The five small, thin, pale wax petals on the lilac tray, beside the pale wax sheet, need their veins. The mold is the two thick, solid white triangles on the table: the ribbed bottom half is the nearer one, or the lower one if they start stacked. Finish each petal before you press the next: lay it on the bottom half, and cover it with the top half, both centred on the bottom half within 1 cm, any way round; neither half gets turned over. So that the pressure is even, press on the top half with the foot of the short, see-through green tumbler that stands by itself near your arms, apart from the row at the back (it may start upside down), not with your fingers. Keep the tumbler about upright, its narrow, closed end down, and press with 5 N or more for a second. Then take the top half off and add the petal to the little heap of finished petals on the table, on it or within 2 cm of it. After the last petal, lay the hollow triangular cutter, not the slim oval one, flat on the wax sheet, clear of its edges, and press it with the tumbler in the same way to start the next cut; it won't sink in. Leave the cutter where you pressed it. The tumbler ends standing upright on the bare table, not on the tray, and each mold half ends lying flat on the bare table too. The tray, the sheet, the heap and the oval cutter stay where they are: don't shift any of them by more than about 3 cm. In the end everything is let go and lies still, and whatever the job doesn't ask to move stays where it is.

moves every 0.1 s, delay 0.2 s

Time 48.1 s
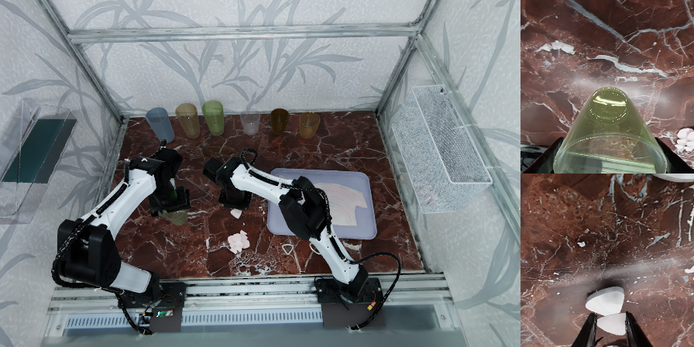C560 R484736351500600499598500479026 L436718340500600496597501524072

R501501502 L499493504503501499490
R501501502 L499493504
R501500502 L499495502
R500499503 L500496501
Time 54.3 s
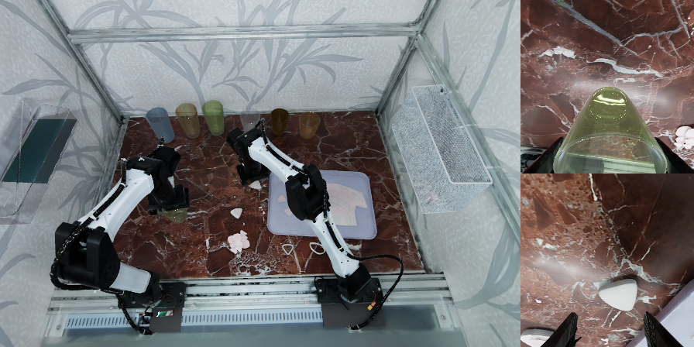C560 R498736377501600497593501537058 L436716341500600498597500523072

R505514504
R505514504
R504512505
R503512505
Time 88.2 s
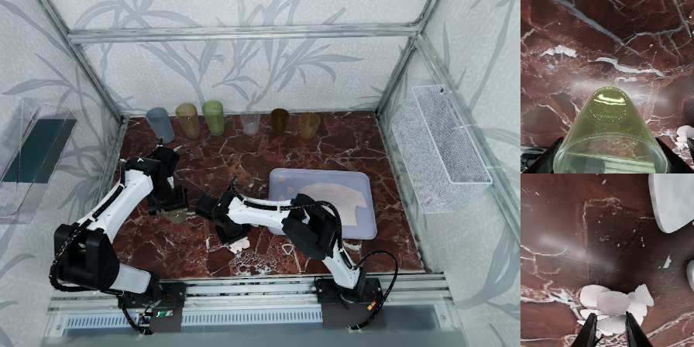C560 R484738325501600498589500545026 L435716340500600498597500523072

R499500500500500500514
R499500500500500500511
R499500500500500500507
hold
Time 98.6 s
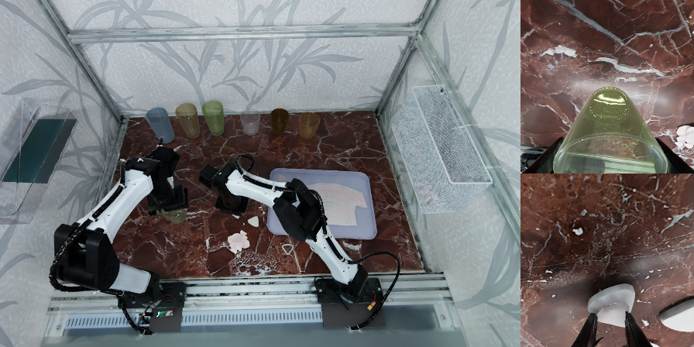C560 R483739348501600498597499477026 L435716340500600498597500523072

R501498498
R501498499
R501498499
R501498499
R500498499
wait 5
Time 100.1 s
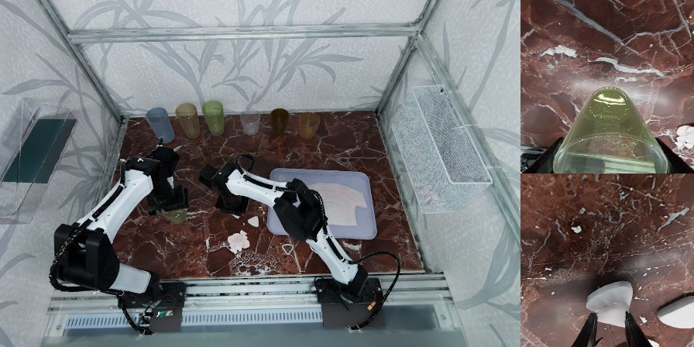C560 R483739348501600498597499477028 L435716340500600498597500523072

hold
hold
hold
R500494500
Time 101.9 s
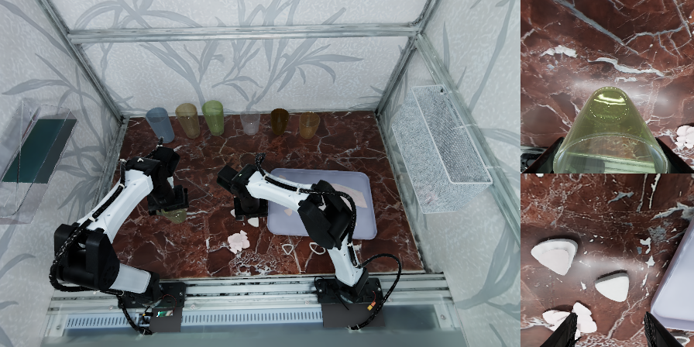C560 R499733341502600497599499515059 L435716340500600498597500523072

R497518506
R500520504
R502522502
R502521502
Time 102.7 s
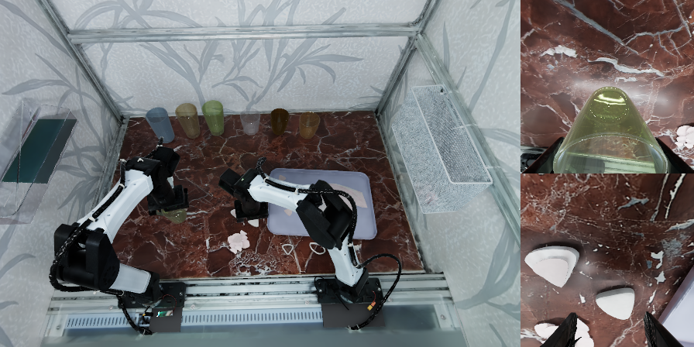C560 R497737342498600499598502518059 L435716340500600498597500523072

R503519501498500497500
R504519500498500497500
R504519500498500497500
R504519500498500497500
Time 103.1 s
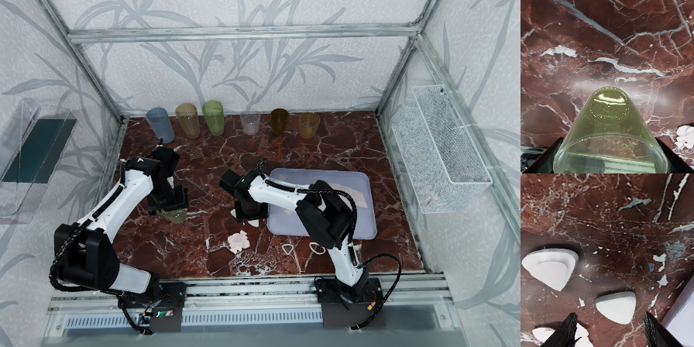C560 R497738343498600500598502518059 L435716340500600498597500523072

R504516500498500497500
R503509500
R501502501
hold
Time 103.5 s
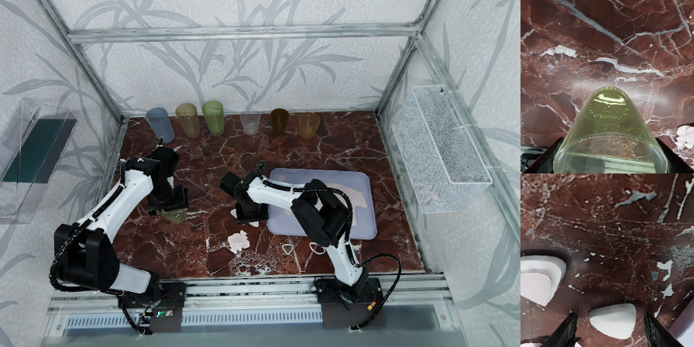C560 R498742342501600497598500517059 L435716340500600498597500523072

hold
hold
R500499500500500500465
R500499500500500500465
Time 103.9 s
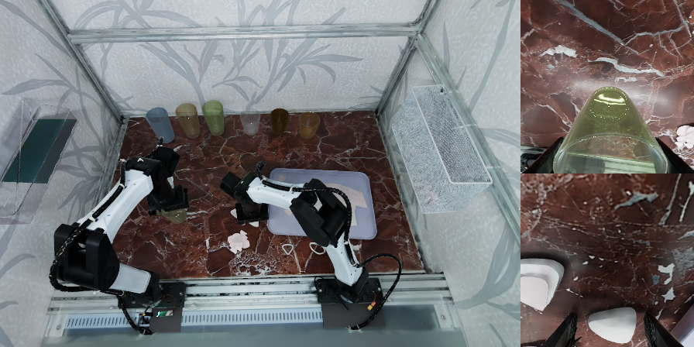C560 R498742343500600498598500518059 L435716340500600498597500523072

R500499500500500500480
R500499500500500500488
R500499500500500500488
R500499500500500500488
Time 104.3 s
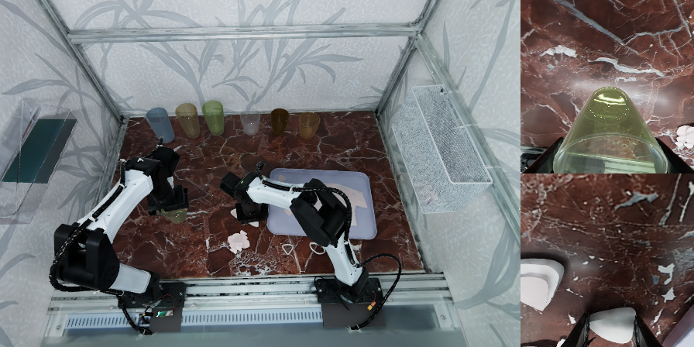C560 R498742343500600498598500518037 L435716340500600498597500523072

R500487500
R500475500
R494468504
R486463509
R475471515
R471485515
R473500513498500497490
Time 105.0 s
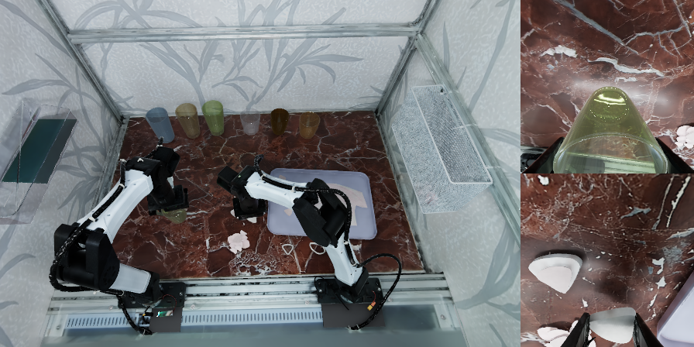C560 R492732347497600500598503518037 L435716340500600498597500523072

R484506505497501496490
R487506502497501496490
R487503501
R485503503
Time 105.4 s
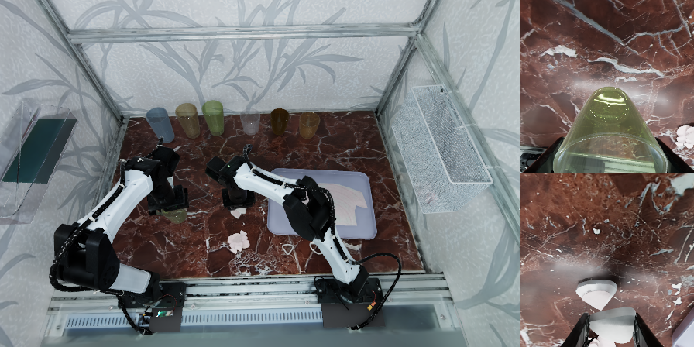C560 R487734351500600498598501518037 L435716340500600498597500523072

R491507500
R496509496
R498509496
R497510496
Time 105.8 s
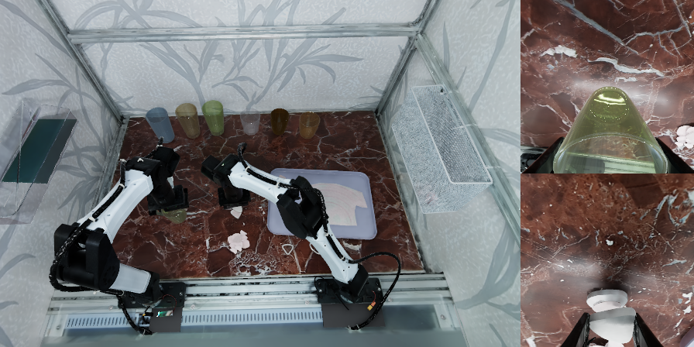C560 R484735353500600498598500518037 L435716340500600498597500523072

R497511496
R497514496
R497515496
R497513496
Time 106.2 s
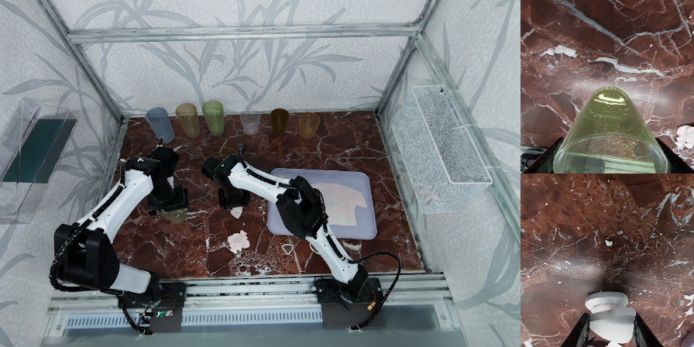C560 R484737353500600498598500518037 L435716340500600498597500523072

R497509497
R496507497
R496506497
R497506497
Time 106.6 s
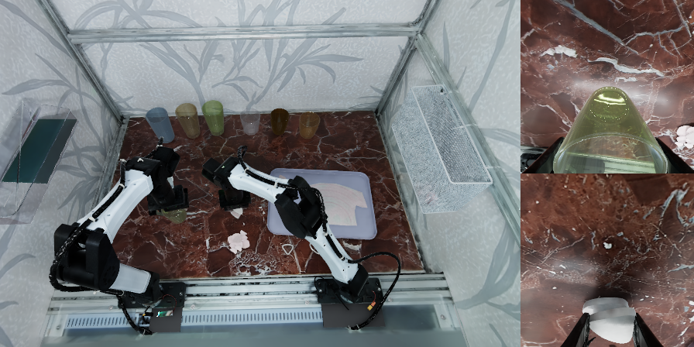C560 R484738353500600498598500518037 L435716340500600498597500523072

R497506497
R498505497
R499503498
hold
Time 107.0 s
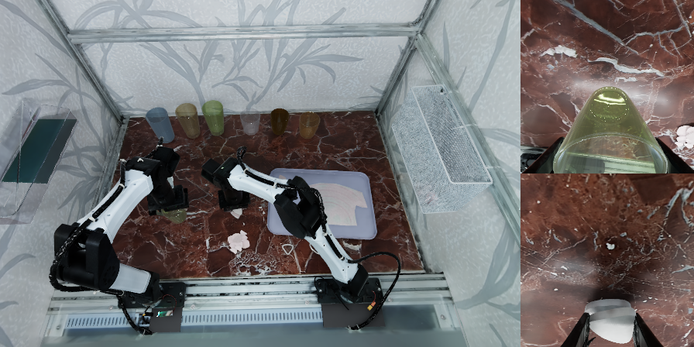C560 R483739352501600498598500517037 L435716340500600498597500523072

hold
hold
R500502500500499500523
R500504500500499500523
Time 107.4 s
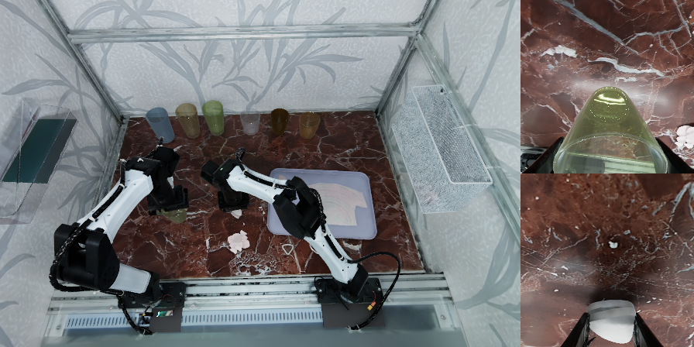C560 R483739352501600497599500517039 L435716340500600498597500523072

R500504500500499500516
R500503500
hold
hold
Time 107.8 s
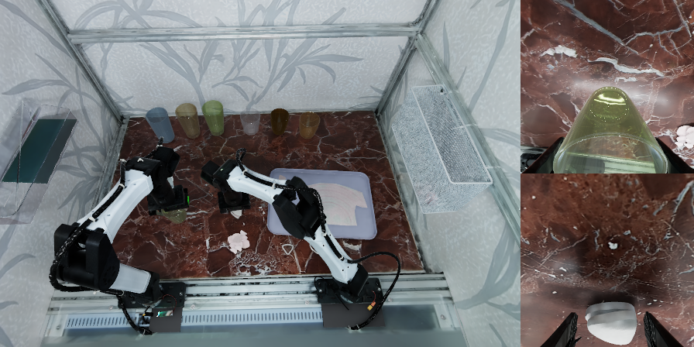C560 R483740352501600497599500517058 L435716340500600498597500523072

R500492500
R501483500
R500475500
R499467501
R506468500
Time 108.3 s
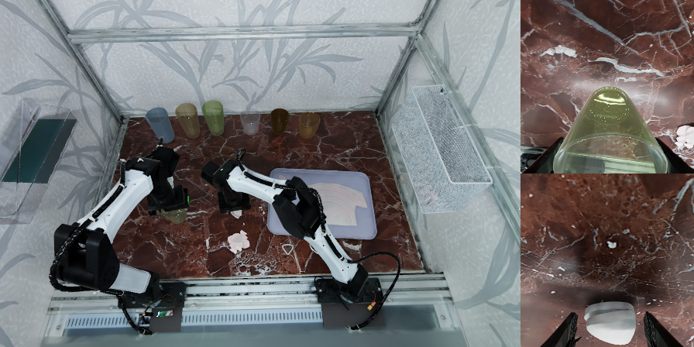C560 R483739351501600497599499517058 L435716340500600498597500523072

R515472498
R536472494
R550465493
R559465497503499503500 L507500501
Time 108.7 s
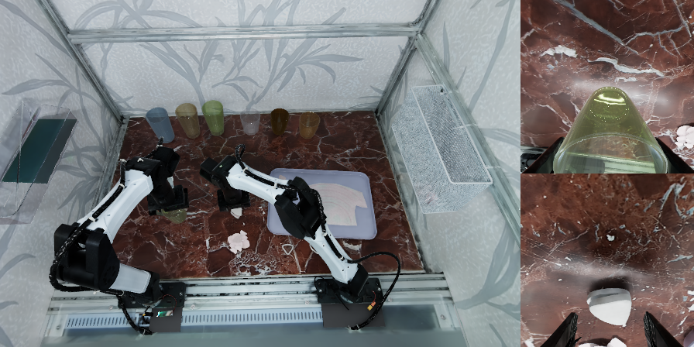C560 R486736350504600495598497517058 L435716340500600498597500523072

R556470503505499506500 L514500502
R554481503505498506500 L532500506
R553488501505497505500 L547499510
R552491501505496505500 L557498513
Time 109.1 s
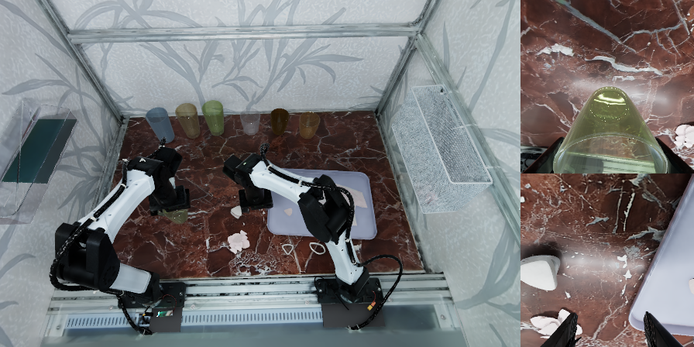C560 R508730347504600494599497515058 L439716340500600497598501521072

R552490502505496505500 L559498513501495500490
R540490504506496505500 L559498513501494500490
R529492505505495504500 L559498512501494500490
R513493505505495504500 L557499511500494500490
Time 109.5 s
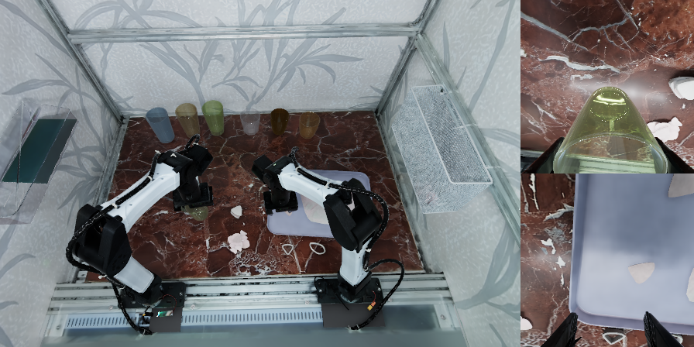C560 R526730346503600494599498513058 L459716344500600498598501518072

R504492505504495503500 L556499509500494500490
R499491505504496503500 L543501506499494501490
R499489505504497503500 L531502503499495501490
R499489504504498503500 L513512500498495502490
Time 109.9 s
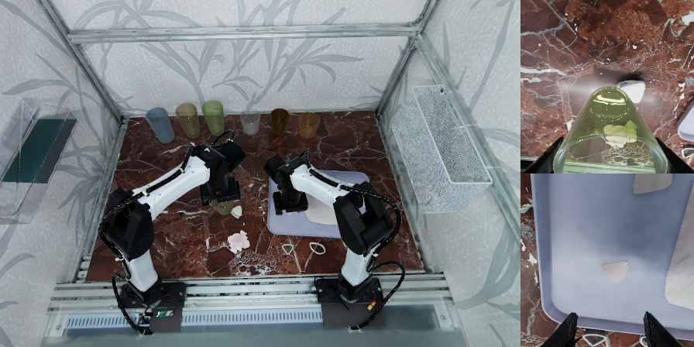C560 R530731346502600495599499516058 L480717349501600500598499519072

R499489504504498502500 L503520499498496502490
R500491503503499502500 L499523499499497501490
R500494502 L499523500
R501498501 L500520501
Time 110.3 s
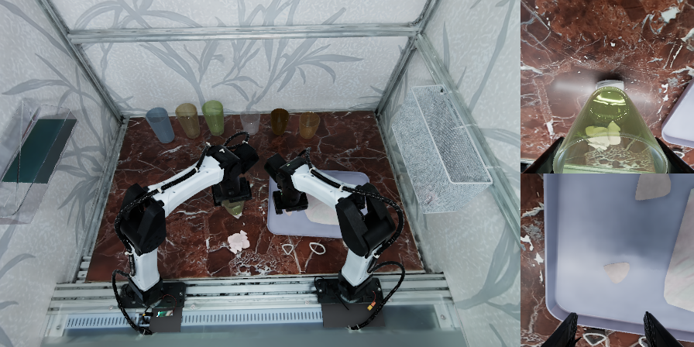C560 R529729347500600497598500518058 L483720348500600498598500521072

L502518503
L501514503
L500510502
L500510501
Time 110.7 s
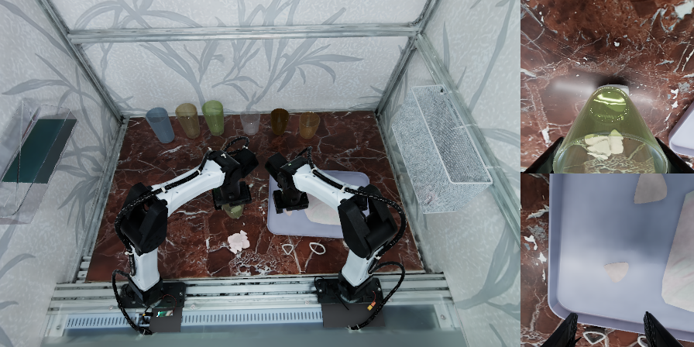C560 R529729347500600498598501518058 L482724348500600498598500521072

L500510501
L499510501
L499510501
L499510501
L499509501
L500509501
L500509501
L500509501
L500509501
L500509501
L497520498496499504490
L494530494493499506490
L494530494493499506490
L494529495494499506490
L494529495494499506490
L494529494494499506490
L494529495494499506490
L494529495494499506490
L494529494494499506490
L494529495494499506490
L494529495494499506490
L494529495494499506490
L494529494494499506490
L494529494494499506490
L496517497496499504490
L498505500498499502490
L499498500499499501490
L500491501
L500485502
L500478502
L492476499
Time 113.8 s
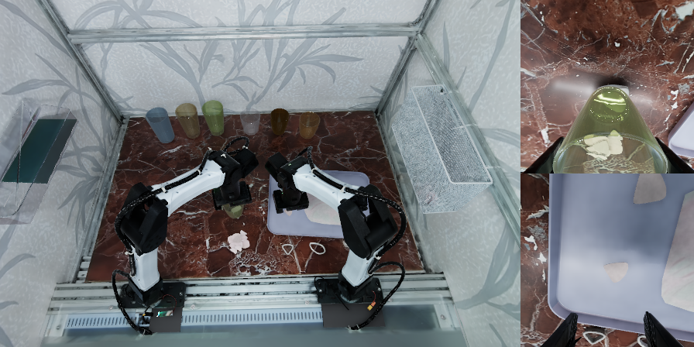C560 R529729347500600498598501518058 L483723349500600498598500522072

L483476496
R493500501 L463478491
R486500502 L447475489
R467500504 L435477486
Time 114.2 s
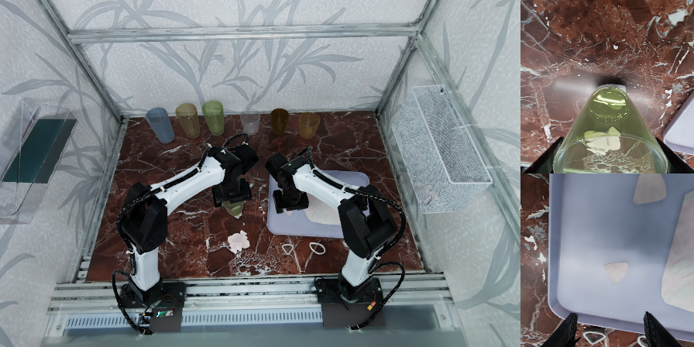C560 R529729347500600498598501518058 L478720349499600497597502524072

R450500507 L435480486501503499490
R439504507 L438487486501504499490
R439507505498502498500 L440492487501505499490
R443507503497503498500 L442493489502506499490
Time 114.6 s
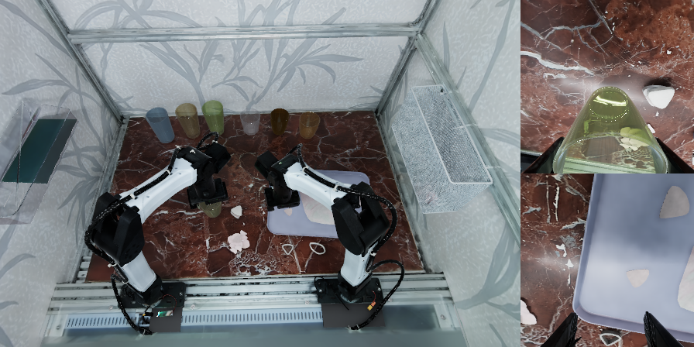C560 R514727350498600500598502520058 L456717344499600496596502528072

R444506503497504498500 L443492491502506499490
R444506502497503497500 L455492493503506499490
R444507501497503497500 L467493495503507499490
R456513499497503497500 L483494496502507499490
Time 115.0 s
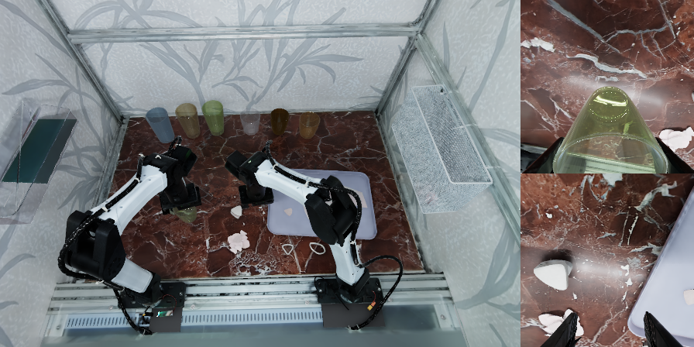C560 R494727352497600501598503520058 L439717341500600496596501528072

R470520496496503496500 L493494498502506499490
R488526494496503495500 L498493499502505499490
R496530495497502496500 L499493499502503499490
R499527496498502497500 L499493499502502499490
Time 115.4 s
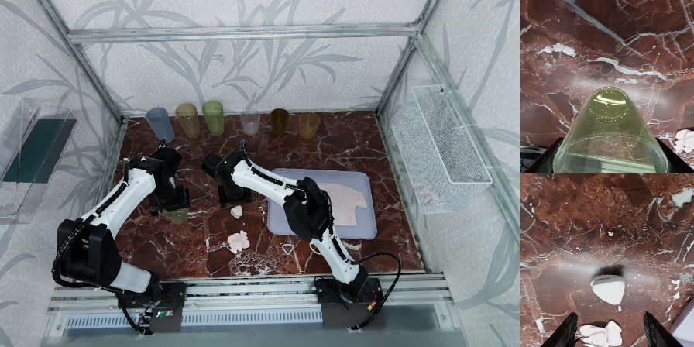C560 R483730352498600500598502519058 L436717341500600496597501525072

R499525497498501498500 L499493499
R497521499 L499493499
R497520499 L499495499
R498521498 L499498498
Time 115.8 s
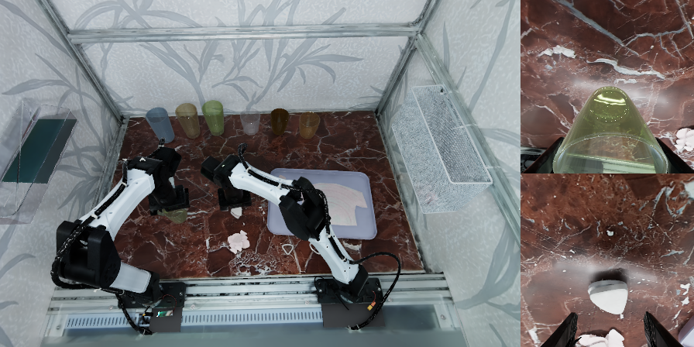C560 R484733351499600499598502518058 L436716341500600498597500523072

R499522497498500497500
R498521497498500497500
R498521497498500498500
R499519498
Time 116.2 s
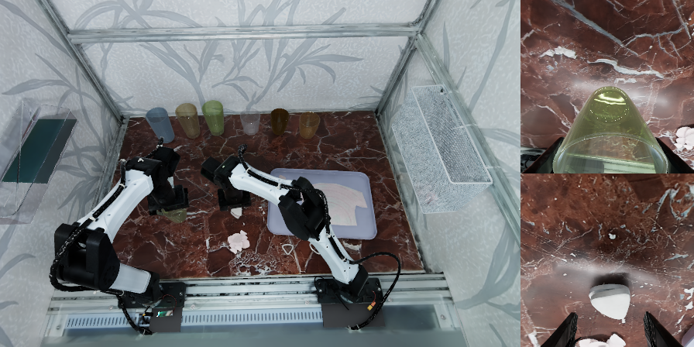C560 R483734352498600499598502518058 L435716340500600499597500523072

R499517498
R499515497
R499515497
R499515497
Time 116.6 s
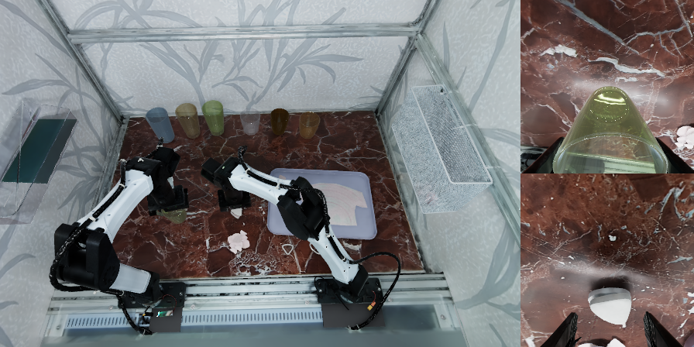C560 R483735352498600499598502518058 L435716340500600498597500523072

R499513497
R500510498
R500504499
hold
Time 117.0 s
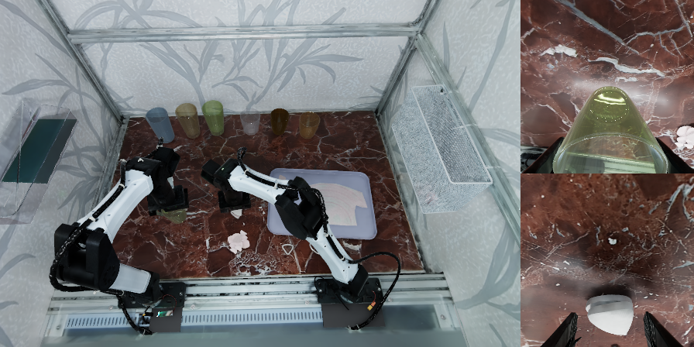C560 R484739351500600498598500518058 L435716340500600498597500523072

hold
hold
hold
R500499499500500500466
R500499499500500500466
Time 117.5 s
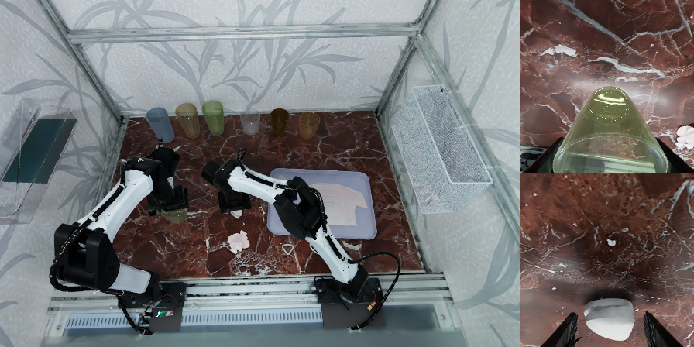C560 R484739351500600498598500518058 L435716340500600498597500523072

R500499500500500500481
R500499500500500500488
R500499500500500500488
R500499500500500500488
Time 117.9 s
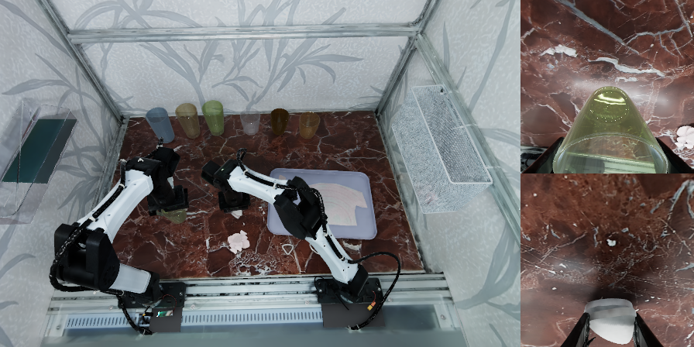C560 R484739351500600498598500518037 L435716340500600498597500523072

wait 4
R500491500
R500483500
R506479496
R510476494
R527473484
R541466477
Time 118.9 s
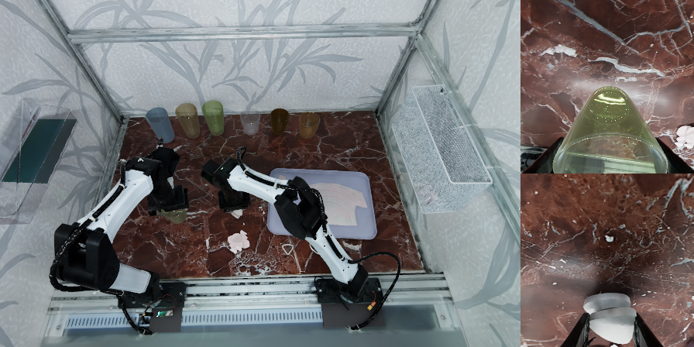C560 R485738351502600497598499518037 L435716340500600498597500523072

R538478479502500503490
R525494489504500505490
R509514500504499505490
R501525504503499504490
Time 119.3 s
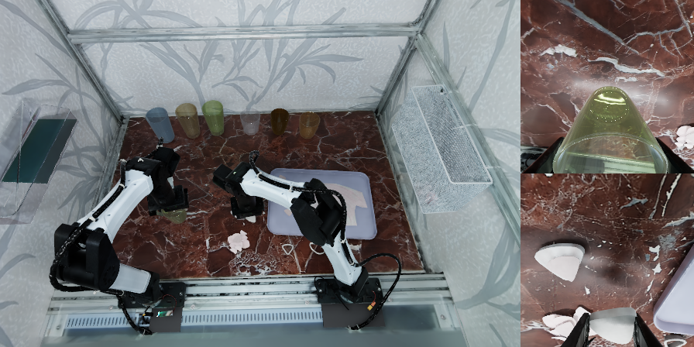C560 R499733341504600495599497516037 L435716340500600498597500523072

R494520507504498504490
R493516509504498504490
R495514507503498503490
R498514505
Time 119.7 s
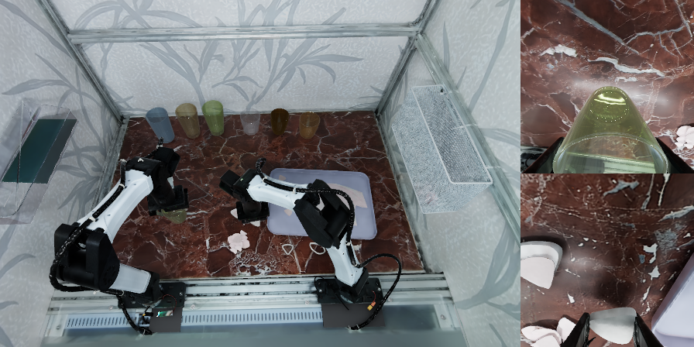C560 R499739342501600497599499516037 L435716340500600498597500523072

R499511504
R499507504
R500505503
R500504503
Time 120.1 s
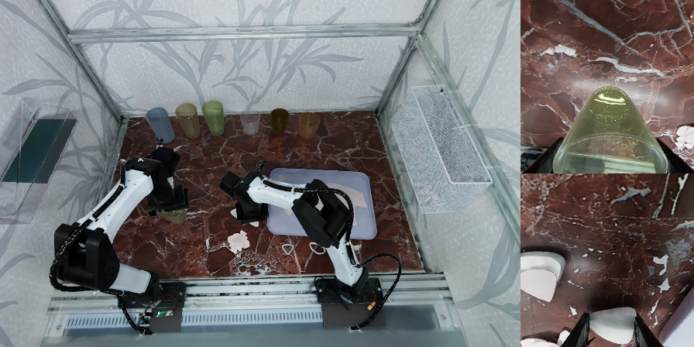C560 R498741342500600498599500516037 L435716340500600498597500523072

R501504502
R501504502
R501504502
R502503501
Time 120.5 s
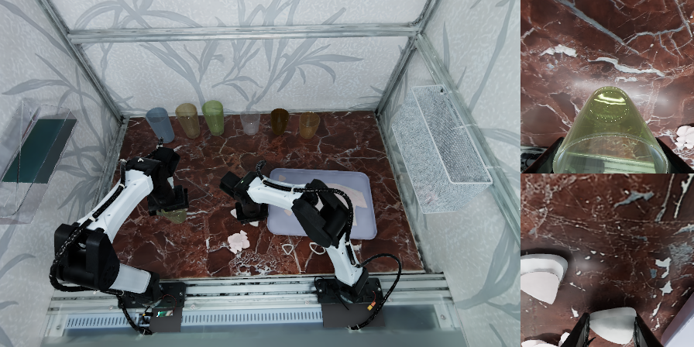C560 R498741342500600498599501517037 L435716340500600498597500523072

R502502501
hold
hold
hold
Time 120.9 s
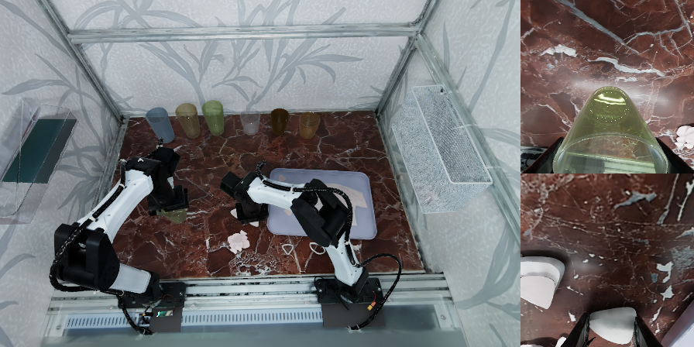C560 R498742343500600498598500518037 L435716340500600498597500523072

R500500500500501500518
R500500500500501500518
R500500501500501500513
hold
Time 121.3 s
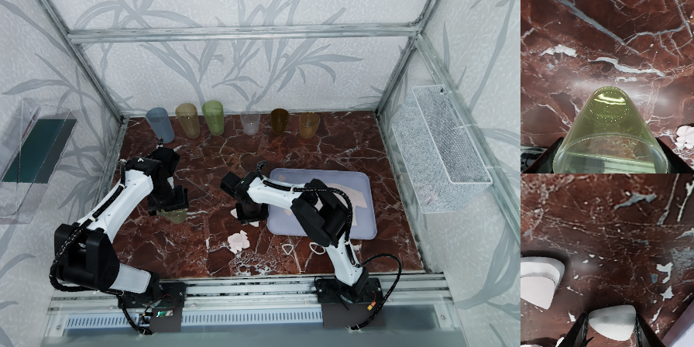C560 R498742343500600498598500518053 L435716340500600498597500523072

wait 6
R500488500
R500478500
R496472502500503500500
R491468504501506500500
R482474506501515501500
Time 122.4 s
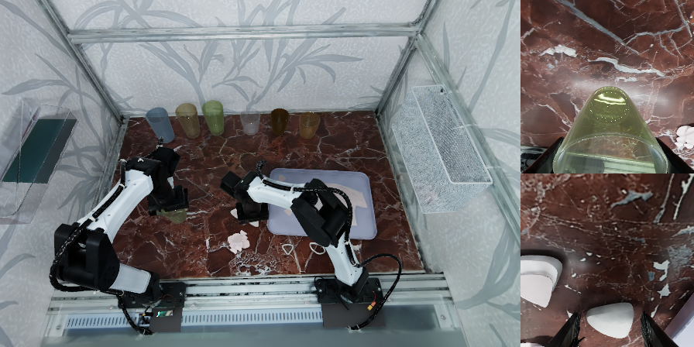C560 R498740343501600497598500518053 L435716340500600498597500523072

R477484506500522500500
R473495507498528498500
R472500505497530497500
R477502501498526497500
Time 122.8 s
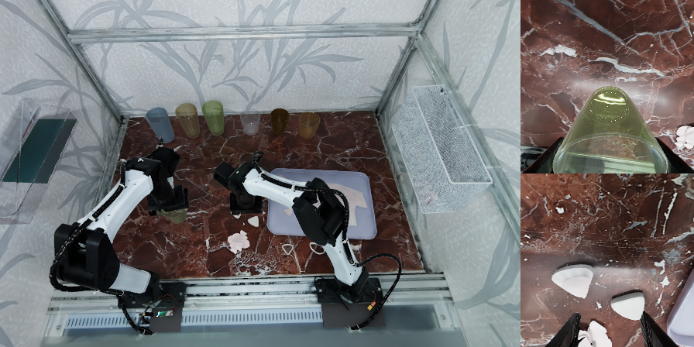C560 R491734348498600500600502500053 L435716340500600498597500523072

R484501498498521498500
R494503496499513498500
R498506496499508499500
R500505496499504499482
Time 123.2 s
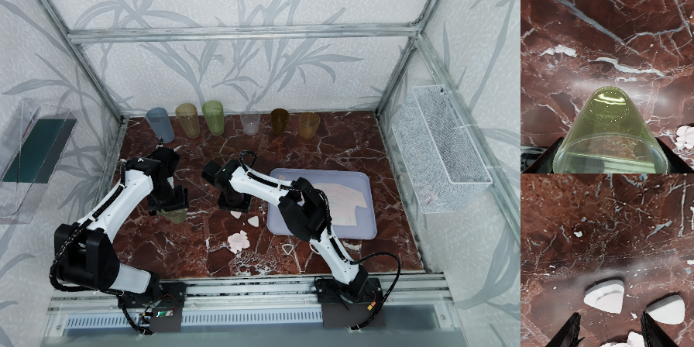C560 R484736349499600499597500477053 L435716340500600498597500523072

R499503496500502499482
R500503496500501499490
R499503496
R499503496
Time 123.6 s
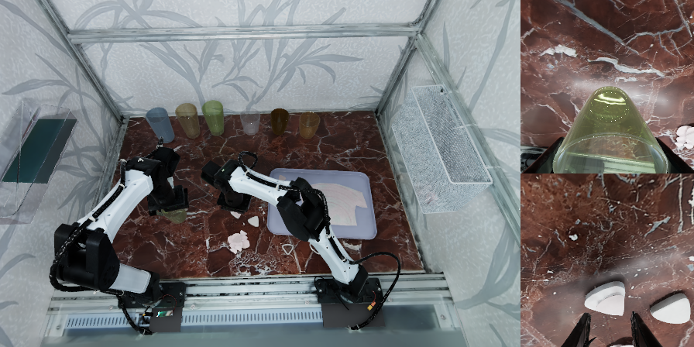C560 R484736349500600499597500474036 L435716340500600498597500523072

R500502496
R500505496
R500507497
R500506499
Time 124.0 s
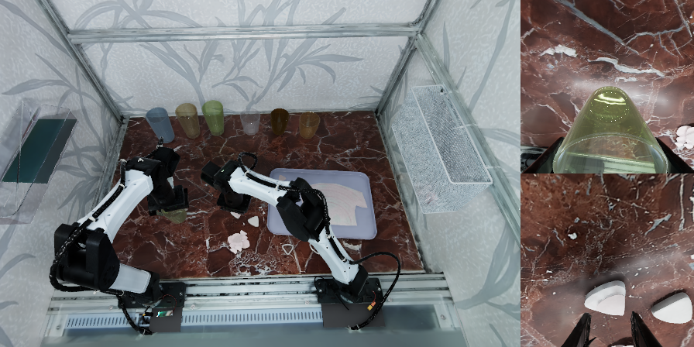C560 R484737348500600498597500474036 L435716340500600498597500523072

R499503501
R499501501
hold
hold
